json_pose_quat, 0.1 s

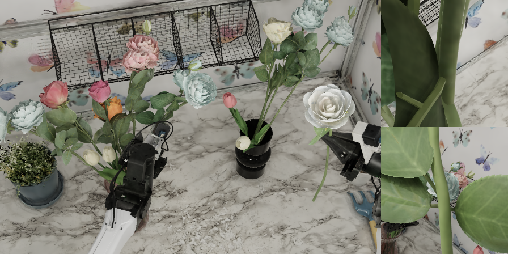R 202 -228 517, 67 74 10, 71 -67 21, 2. L 421 117 291, 92 -20 -32, -34 -82 -45, 33. Camera -377 176 1460, 57 -12 -81, -21 -98 0
{"right": {"position": [0.202, -0.228, 0.517], "rotation": [0.227, -0.583, -0.336, -0.704], "gripper": 0.002}, "left": {"position": [0.421, 0.117, 0.291], "rotation": [0.083, -0.762, 0.285, -0.576], "gripper": 0.033}}

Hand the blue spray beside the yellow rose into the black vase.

{"right": {"position": [0.202, -0.228, 0.516], "gripper": 0.000}, "left": {"position": [0.425, 0.115, 0.303], "rotation": [0.078, -0.754, 0.283, -0.587], "gripper": 0.031}}
